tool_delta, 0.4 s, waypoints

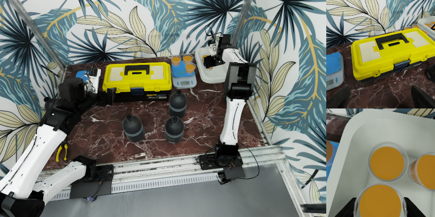R 273 769 783, -16 82 55, 95 -2 30, 63. L -259 573 446, 25 47 85, 96 0 -28, 86. Camera 852, -2 86 51, 100 2 0

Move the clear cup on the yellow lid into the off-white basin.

R492497507501498500495 L500500500
